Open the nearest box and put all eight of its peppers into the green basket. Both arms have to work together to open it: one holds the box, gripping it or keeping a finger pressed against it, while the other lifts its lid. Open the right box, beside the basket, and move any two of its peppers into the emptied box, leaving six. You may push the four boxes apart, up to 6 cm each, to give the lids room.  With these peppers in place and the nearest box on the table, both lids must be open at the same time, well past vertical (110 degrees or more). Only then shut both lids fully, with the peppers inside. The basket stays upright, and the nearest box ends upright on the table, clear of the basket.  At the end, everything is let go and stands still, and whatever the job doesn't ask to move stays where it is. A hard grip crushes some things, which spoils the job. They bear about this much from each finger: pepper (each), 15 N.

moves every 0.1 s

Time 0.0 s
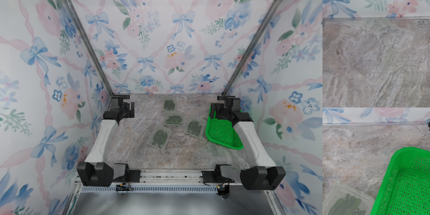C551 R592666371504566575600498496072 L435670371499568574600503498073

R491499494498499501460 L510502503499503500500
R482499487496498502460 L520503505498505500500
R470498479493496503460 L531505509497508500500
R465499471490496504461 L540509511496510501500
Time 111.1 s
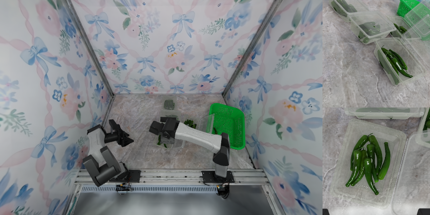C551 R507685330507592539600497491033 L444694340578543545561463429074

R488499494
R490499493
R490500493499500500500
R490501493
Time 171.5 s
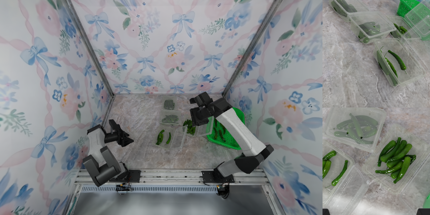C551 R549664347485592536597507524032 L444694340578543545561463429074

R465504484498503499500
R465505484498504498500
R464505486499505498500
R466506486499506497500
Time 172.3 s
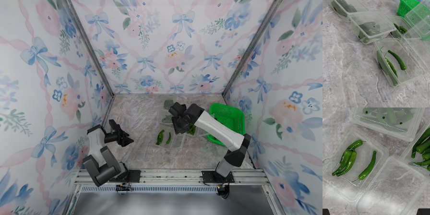C551 R523673338490595530597503523032 L444694340578543545561463429074

R469517488499507495500
R471516488499506496500
R481509492500505497500
R485506493501505498500
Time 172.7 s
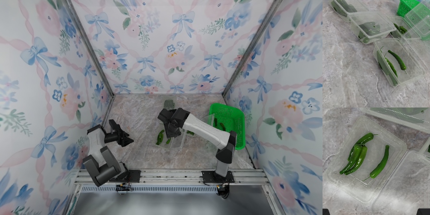C551 R513679334494596527598500521032 L444694340578543545561463429074

R487504494501505498500
R486505494501504498500
R486506493500503497500
R493503495501503497500
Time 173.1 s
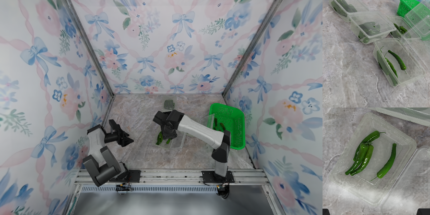C551 R508682333496596526598499519032 L444694340578543545561463429074

R495501496501503497500
R497499497501502498500
R496500497
R496502496
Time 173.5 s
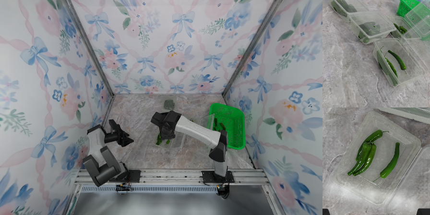C551 R506683332497597526598499517032 L444694340578543545561463429074

R495502495501501497500
R494502495
R496500497
R500499497
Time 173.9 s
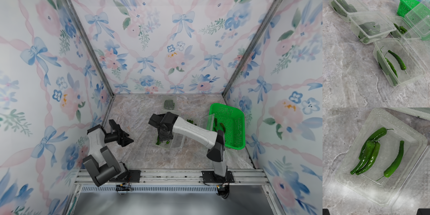C551 R504685331498597525598498518032 L444694340578543545561463429074

R502497499
R503496499
R503496499
R503497499
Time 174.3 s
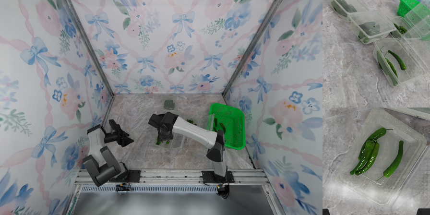C551 R504685331498597526599497517032 L444694340578543545561463429074

R502497499
R502498499
hold
hold
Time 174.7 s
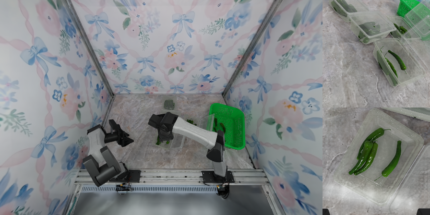C551 R504684331499596527599496517032 L444694340578543545561463429074

hold
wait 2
R500507505497506499496
R501514509495512498500
R501522514493518497500
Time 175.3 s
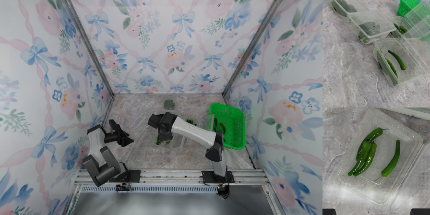C551 R504686332502597525599495512026 L444694340578543545561463429074

R503527516491522497500
R503528517490524497500
R502527515490524498500
R500524513490522499500
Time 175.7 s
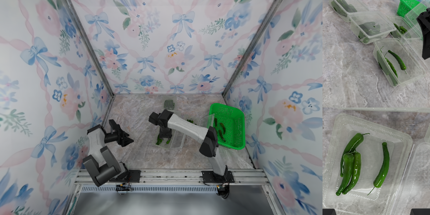C551 R507695338513598517599489489026 L444694340578543545561463429074

R500521511491519500500
R499517509492516500500
R499513506494512501500
R498511505495510501500
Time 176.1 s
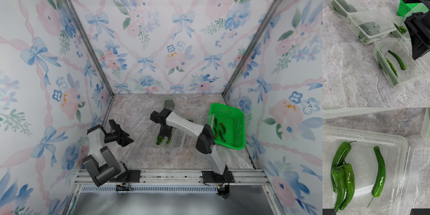C551 R508701341516598509596486475026 L444694340578543545561463429074

R498509504495508501500
R498510504495508501500
R499511505495508500500
R500510505496508500500
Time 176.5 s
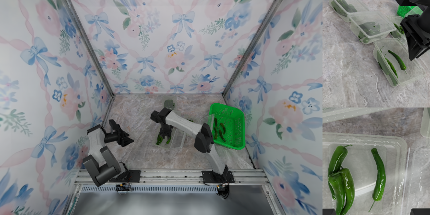C551 R508704343518598506594485469026 L444694340578543545561463429074

R499509505496507500500
R499507503496506501500
R499504502497504501500
R499503501497503502500
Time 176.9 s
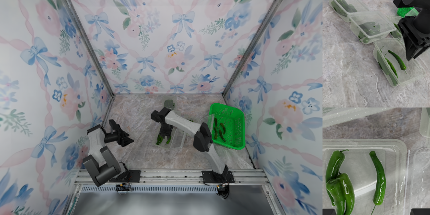C551 R509705344519598504592484465026 L444694340578543545561463429074

R499502500498502502500
R499502500498502501500
R499502501
R499502501
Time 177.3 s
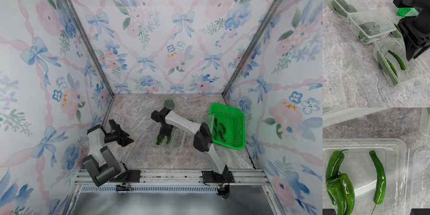C551 R509705344518598503592484464026 L444694340578543545561463429074

R500502501
hold
hold
hold
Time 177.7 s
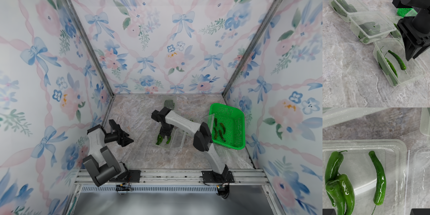C551 R509706344518598501592484464026 L444694340578543545561463429074

hold
R501510499499499499500
R503519499497499497500
R505528499496499496500
R507534498495499494500
R507531499497499496500
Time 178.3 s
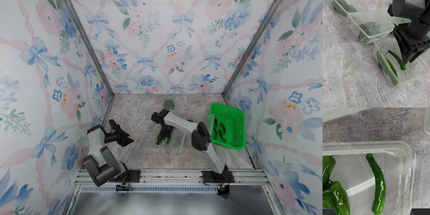C551 R510713343522597497591478464026 L444694340578543545561463429074

R505525500
R504520500
R503518502
R501512503
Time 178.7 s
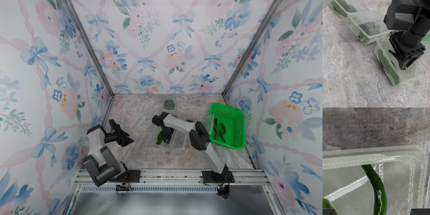C551 R512720342524597495590476464026 L444694340578543545561463429074

R500505503502499502500
R499502503502499502495
R499502503502499502495
R500501504502499502495
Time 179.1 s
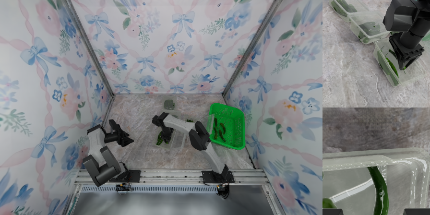C551 R511721342524597495590476464019 L444694340578543545561463429074

R501500502
R501498502
R501498501
R501498501501499500496
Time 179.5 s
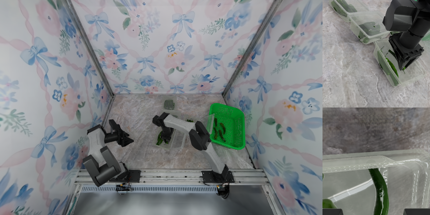C551 R511721342522597495591478464020 L444694340578543545561463429074

R501498501
R501498501
R501498501
R501498501
R501498501
R501498501501500500495
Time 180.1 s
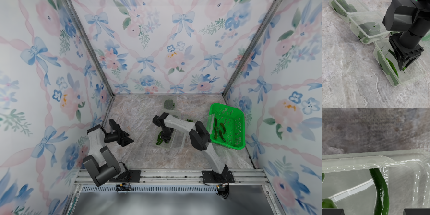C551 R511721342522597496591478465018 L444694340578543545561463429074

R501498501501500500508
hold
hold
hold
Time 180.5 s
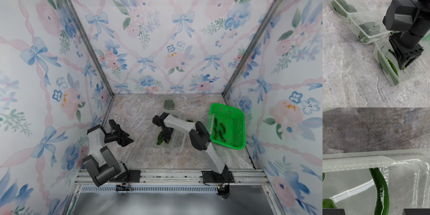C551 R512721343522597496591478465018 L444694340578543545561463429074

hold
hold
R499499499
R499499499
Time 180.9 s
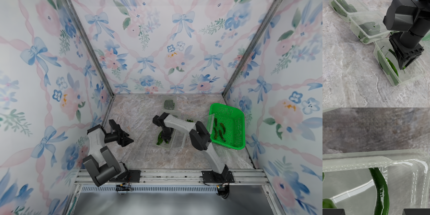C551 R512721343523597497591478465018 L444694340578543545561463429074

hold
R497491500
R496483500
R495473500501500502500
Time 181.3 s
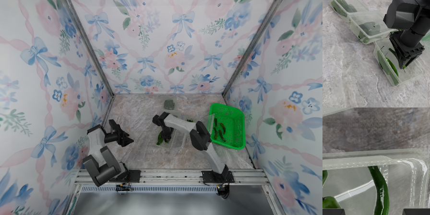C551 R511719344521598498591479464018 L444694340578543545561463429074

R496466499
R500461495502500503500
R502457492503500504500
R503458491503500505500
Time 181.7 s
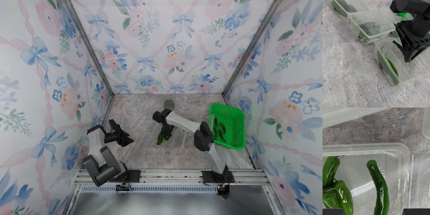C551 R511708344517599501592485464018 L444694340578543545561463429074

R503462492503500504500
R502477494
R500491495
R499499496
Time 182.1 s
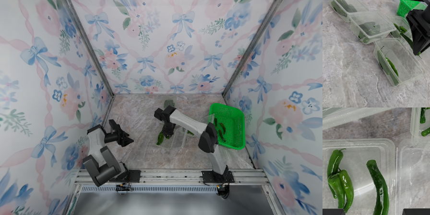C551 R512700343514599504592489463018 L444694340578543545561463429074

R499501496
R498501497
R498501497
R498501497
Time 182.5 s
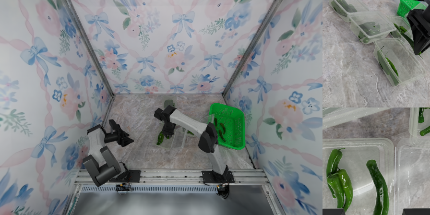C551 R512699343514599504592489463018 L444694340578543545561463429074

R498502497
R499503498
R499504499
R499504500
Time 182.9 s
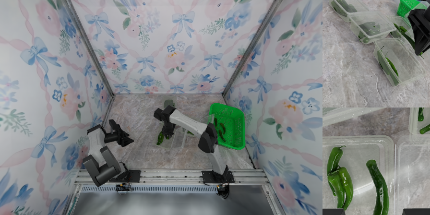C551 R511699342514599504592488463018 L444694340578543545561463429074

R499504500
R500504500
R500503500
hold
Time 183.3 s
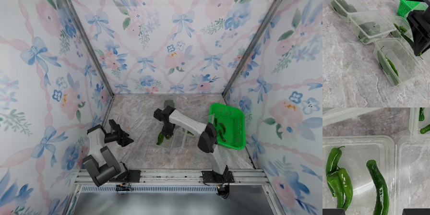C551 R511700342515599503592487463018 L444694340578543545561463429074

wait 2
R506496506504501503500
R511490512509501506500
R519482519516501510500
R523468528523502514500
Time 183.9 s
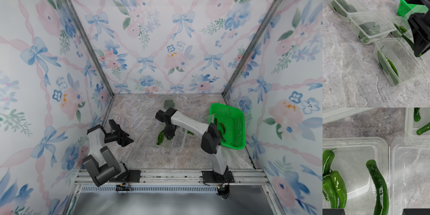C551 R515701342513599507592490462018 L444694340578543545561463429074

R524459537528502517500
R522459541530502518500
R522465541530501517500
R522469539529500515500
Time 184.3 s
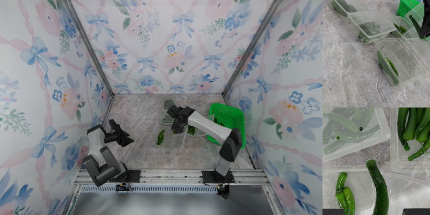C551 R524690350498595530590515459018 L444694340578543545561463429074

R523469539529500515500
R523467539530501515500
R525465537530501515500
R526463536530501515500
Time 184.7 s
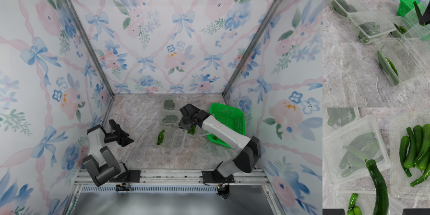C551 R534683359488585552586536463018 L444694340578543545561463429074

R527463534530501515500
R527464531530500515500
R528465527520497508500
R528465525511494501500
